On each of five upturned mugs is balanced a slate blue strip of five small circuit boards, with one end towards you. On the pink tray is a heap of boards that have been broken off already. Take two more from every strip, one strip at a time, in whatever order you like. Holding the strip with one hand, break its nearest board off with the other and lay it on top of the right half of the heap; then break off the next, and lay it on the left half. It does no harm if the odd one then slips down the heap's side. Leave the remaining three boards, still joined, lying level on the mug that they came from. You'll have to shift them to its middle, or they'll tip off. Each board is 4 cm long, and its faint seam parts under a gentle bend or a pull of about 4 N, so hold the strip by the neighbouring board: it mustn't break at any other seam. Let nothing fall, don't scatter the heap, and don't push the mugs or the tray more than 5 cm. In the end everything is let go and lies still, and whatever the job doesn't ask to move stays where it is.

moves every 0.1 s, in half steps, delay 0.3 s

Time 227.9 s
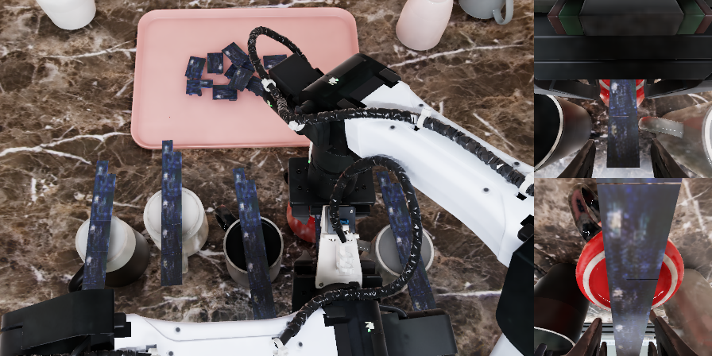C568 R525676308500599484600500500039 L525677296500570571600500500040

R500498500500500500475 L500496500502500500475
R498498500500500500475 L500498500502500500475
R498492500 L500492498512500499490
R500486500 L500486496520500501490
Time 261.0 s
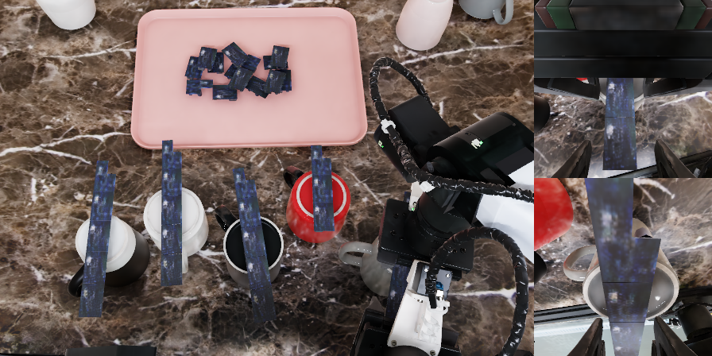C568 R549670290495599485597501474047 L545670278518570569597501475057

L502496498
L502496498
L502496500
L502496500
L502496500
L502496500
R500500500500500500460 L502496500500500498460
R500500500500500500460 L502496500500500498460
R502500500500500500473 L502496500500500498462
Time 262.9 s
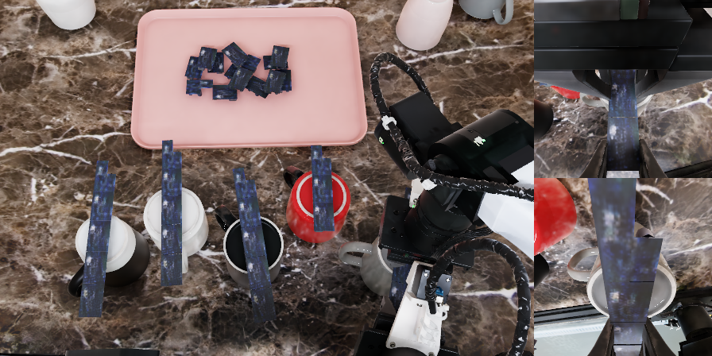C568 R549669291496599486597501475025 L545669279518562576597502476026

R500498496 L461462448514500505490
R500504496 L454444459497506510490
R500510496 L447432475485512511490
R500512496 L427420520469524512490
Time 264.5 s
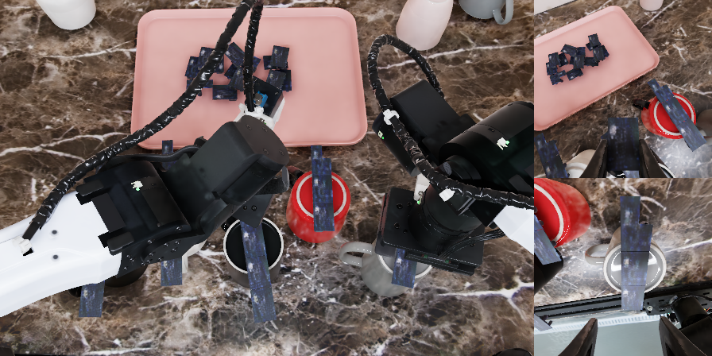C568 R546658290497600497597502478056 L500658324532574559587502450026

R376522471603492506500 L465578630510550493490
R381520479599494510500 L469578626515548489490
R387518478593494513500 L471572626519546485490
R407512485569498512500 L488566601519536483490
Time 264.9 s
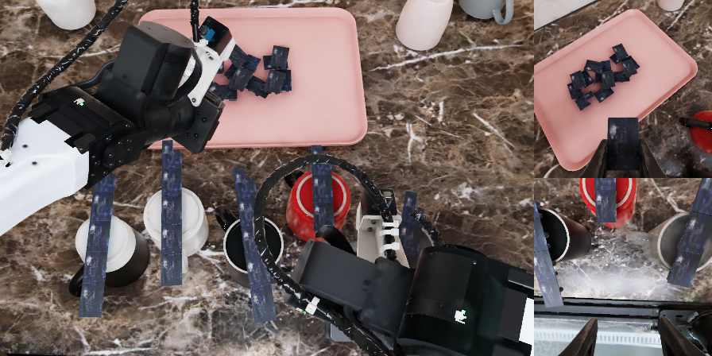C568 R530659277496595532600503502056 L485666348538575554580502440026

R423510486549498511500 L498566578515528485490
R442496493531500512500 L518556541511522487490
R452488497519500515500 L533546520509520487490
R470486504515502511500 L535536508505516488490
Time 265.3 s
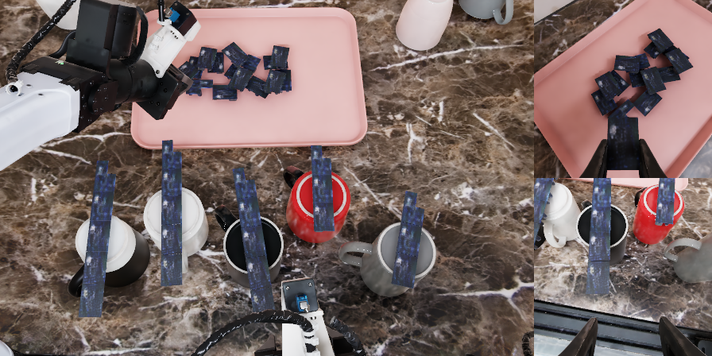C568 R514666268493577563599497515056 L473683367544574551574502433026

R482488505511500509500 L530538500501514488490
R490490507510500505500 L526532495499512490490
R492492506510500505500 L524526491499512490490
R492492506510500505500 L522516491499510490490
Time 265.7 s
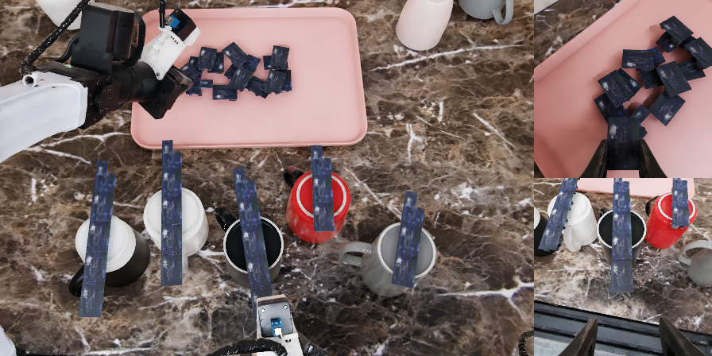C568 R508667267491572568599499514056 L473690371547572551571503430026

R492492506508500504500 L521514489499510490490
R494494504508500504500 L519516487498510492490
R494496504 L519518485498510492490
R496498502 L517518487498510492490
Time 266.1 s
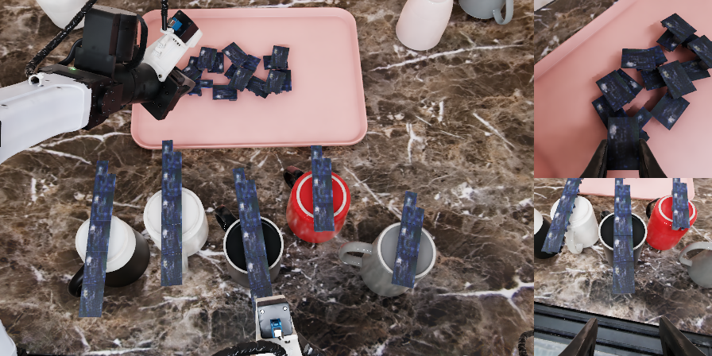C568 R507666267490571570599500514056 L474692372548572551570503429026

L513516489498506494490
L510506493
L506498498
L504496500
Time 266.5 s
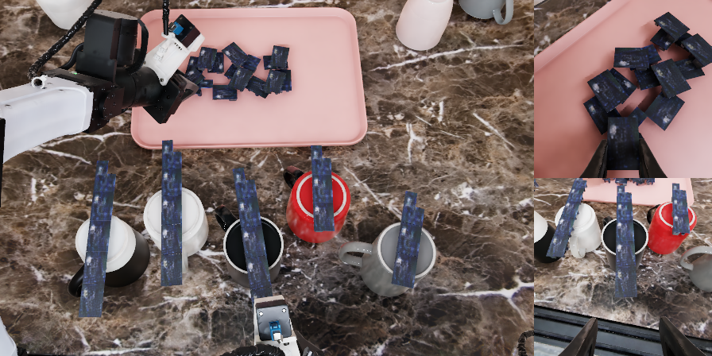C568 R506665268489569572599501514056 L475694371551571549568501427026

L502496500
hold
hold
hold
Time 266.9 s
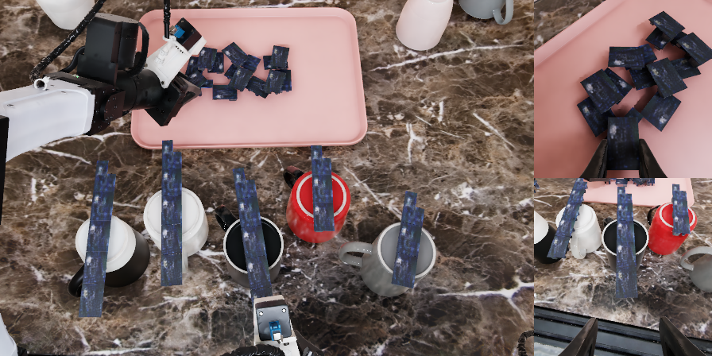C568 R506665268489569572599501514056 L476694370553570548567500426026

hold
L498498500498500502515
L498498500498500502515
L498498500498500502514
hold
L500496502
L500494504
L500468506
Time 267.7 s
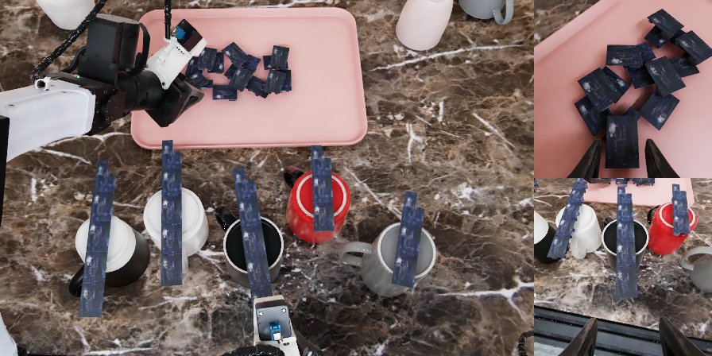C568 R506665268489569572599501514056 L476695370553571547567499426039

L500442504
L493414490494498502508
L487390475486496505508
L490364463474480509505
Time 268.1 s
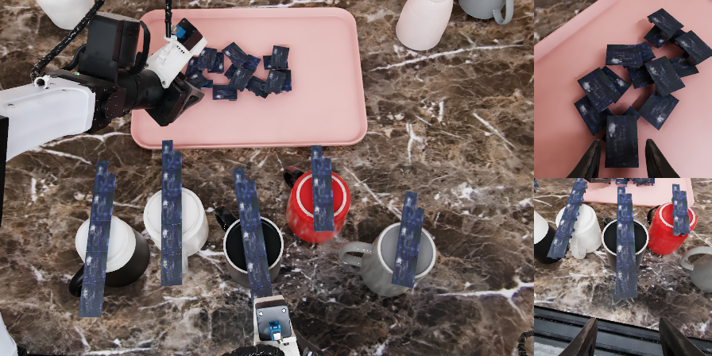C568 R506665268489569572599501514056 L476694370552571546567499426040

L491356454465464514500
L507390413453450519500
L515430371443440521500
L518484329433434526500
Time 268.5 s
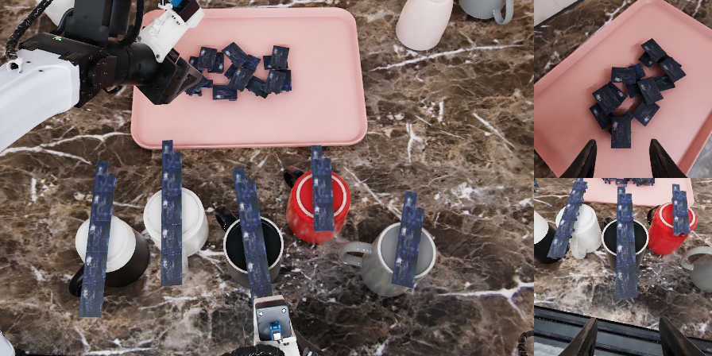C568 R506665268489569572599501514056 L477676370550574545569497428047

L518508315429428528500
L516512315431424528500
L514506317434422530500
L516498321436420530500
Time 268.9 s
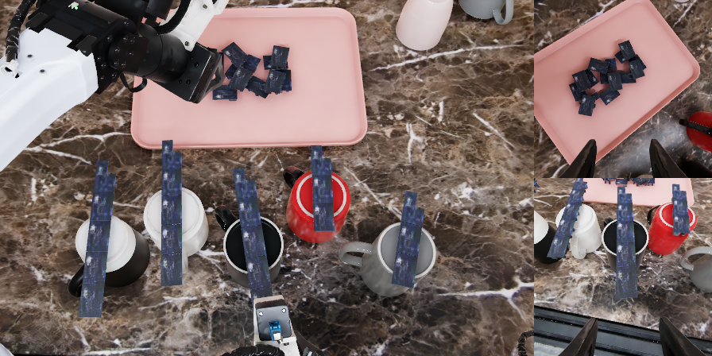C568 R506665268489569572599501514056 L486662352536587535583488445047

L520502323436420532500
L522518328434422532500
L522530330432424532500
L508536359443440527500
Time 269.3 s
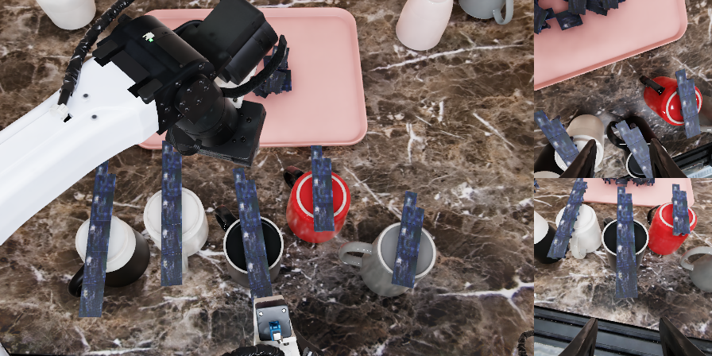C568 R506665268489569572599501514056 L497659324520597515595484474047

L502536390457454524500
L486532421473470520500
L472536437481482521500
L470530458487488519500
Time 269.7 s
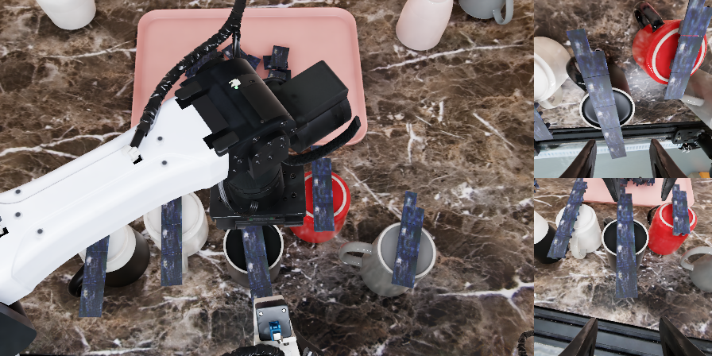C568 R506665268489569572599501514056 L505661300511599492599489504047

L477514477493490512500
L481502489496492506500
L479502491496494506500
L479502491496494506500
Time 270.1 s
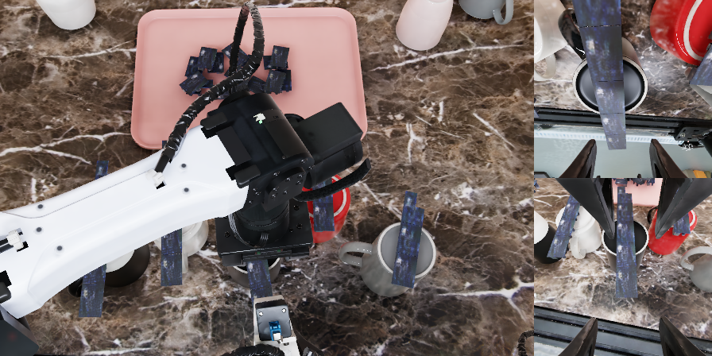C568 R506665268489569572599501514056 L505665292505599485599497511047

L482502493498496506500
L484498495498496504500
L488496497
L490496499
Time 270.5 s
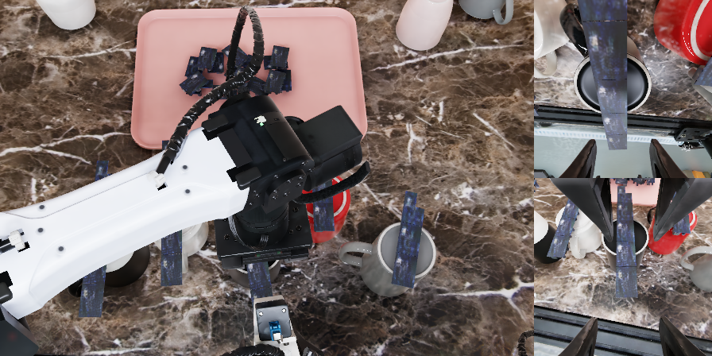C568 R506665268489569572599501514056 L504666291504599484599498513047

L492498498
L492502498
L494502498
hold
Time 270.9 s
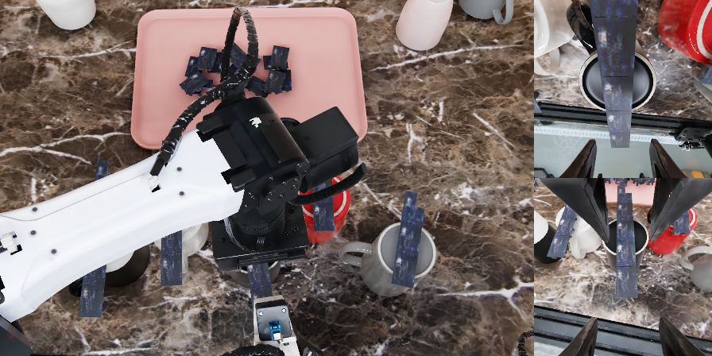C568 R506665268489569572599501514056 L503665291504599484599498514047

hold
hold
hold
R499508512 L502512500
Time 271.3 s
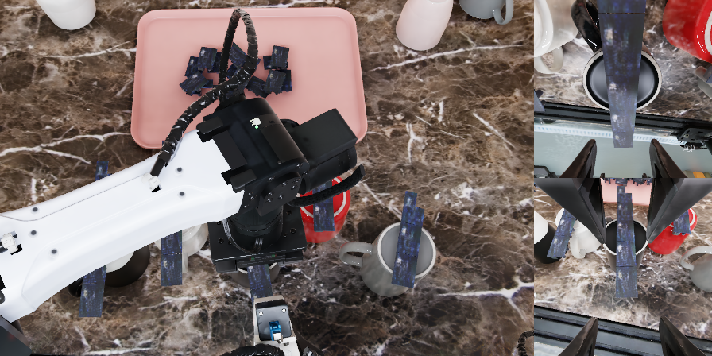C568 R506665268489569572599501514056 L502666290503598483599500514047

R497514526 L502524500
R486522535500498502500 L508536504502500498500
R474522540498494506500 L519540511506500492500
R472522536498494508500 L519536511506500494500
R478522531498494508500 L513532509504498496500
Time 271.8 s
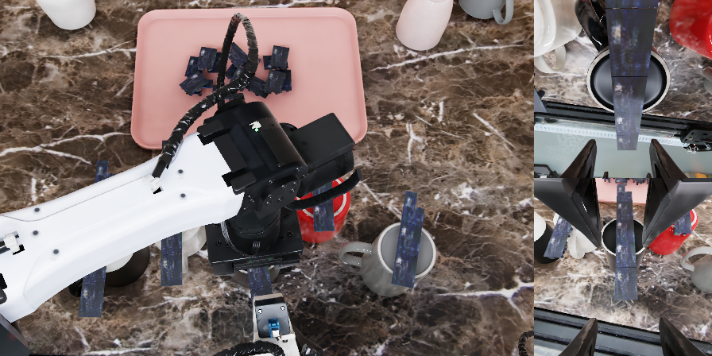C568 R506667269490569572599500514056 L501668289501598482599502514047

R489518527500498506500 L512518507
R497514524500500504500 L510514507
R497506516 L512508507
R494500508 L510506507
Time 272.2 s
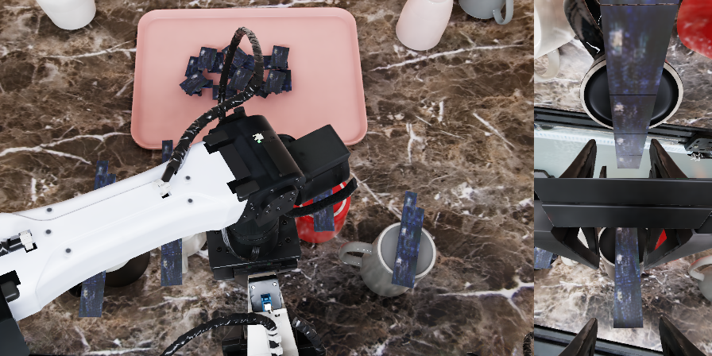C568 R505672275490569572599499515056 L501673289501598482599502514047

R494494504 L510504507
R496494502 L508504508
R496494502 L508504506
R496494502 L506504504
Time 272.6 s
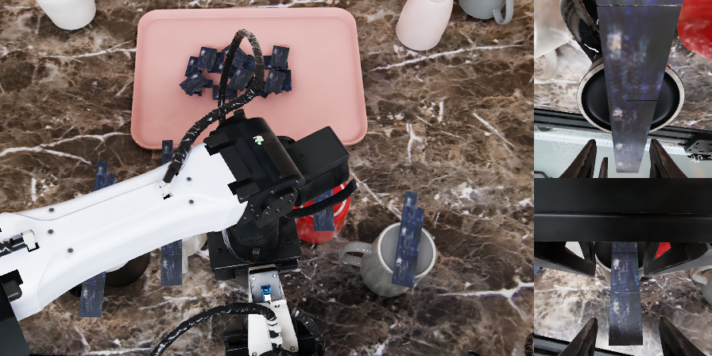C568 R505674277491569572599499514056 L501674289501598482599501515047

R498494502 L502504504
R500494502 L500504502
R500494502
hold
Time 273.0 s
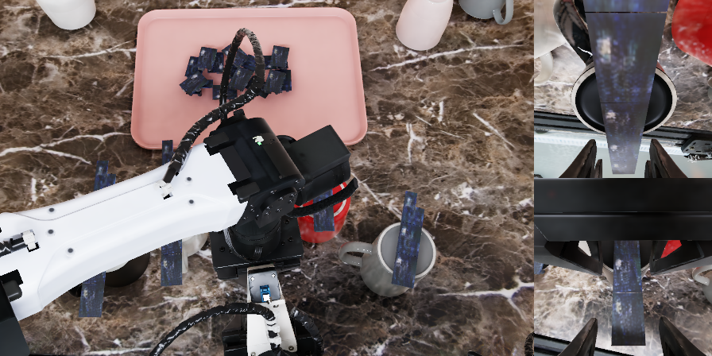C568 R505674278490569572599499515056 L502674290503598483599500515047

hold
hold
hold
hold
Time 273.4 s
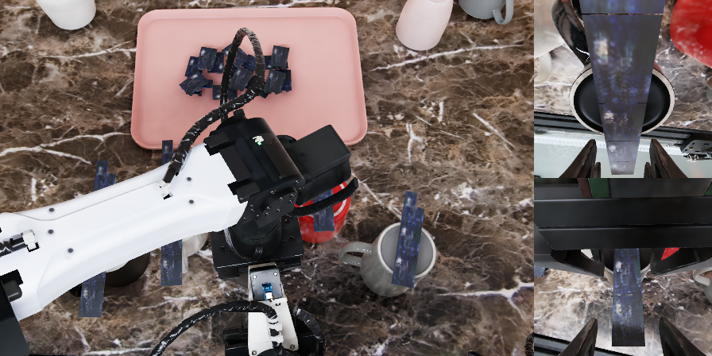C568 R505673278489569572599501514056 L502674290503599483599499515047

hold
R500500500500500500460 L498502500500502500460
R500500500500500500460 L498502500500502500460
R500500500500500500462 L500502500500502500472
R500500500500500500474 L500502500500500500475
R500500500500500500475 L500502500500500500475
R500500500500500500475 L500502500500500500475
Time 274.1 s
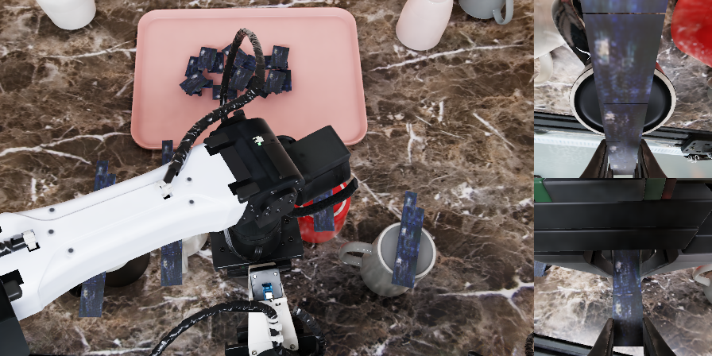C568 R505673278489569572599501514026 L502674290503599483599499515025

R500494498510500501490 L500496500
R500488496520500503490 L500490500
R504474502541504510490 L500486500
R506462508561510519490 L500484502
R510466503567510516490 L498486506
R514472497567508514490 L498488506
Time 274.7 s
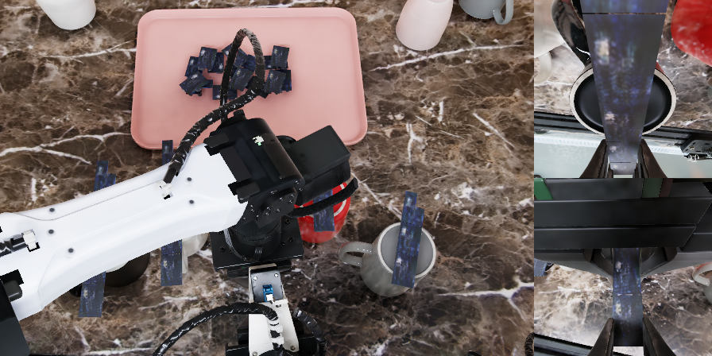C568 R505673277488567573599501515026 L502674290503598482599499515025

R523460483546506503490 L498484504
R534446470526502493490 L498478502
R550434469505496488490 L503474484
R562434470493488488490 L508472469502496500490
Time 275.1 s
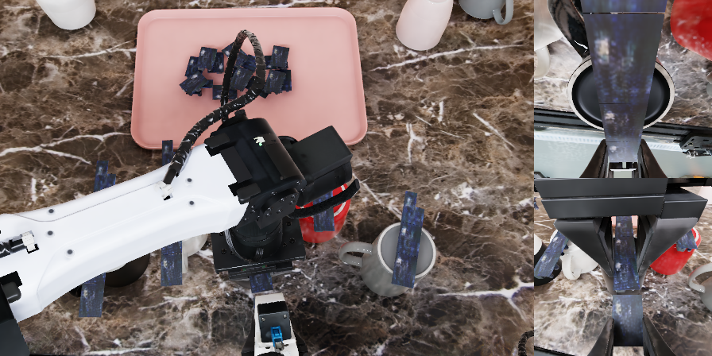C568 R506673275487549586599502513026 L503673289504598482599499515025

R594442491477480489490 L514478457502498498490
R617454509467472490490 L515482449502500494490
R629464543465476488490 L508490463502500494490
R626470563467482486490 L505496480502498494490
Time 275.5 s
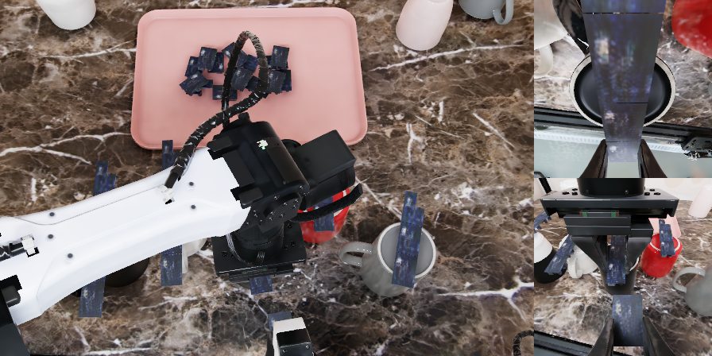C568 R512664269484547587598502518026 L503673287502598482599501515026

R599478587479494483490 L504498492502496494490
R573488594487498479490 L502500494
R542496600493498478490 L502498494
R516498603495494482490 L502496494
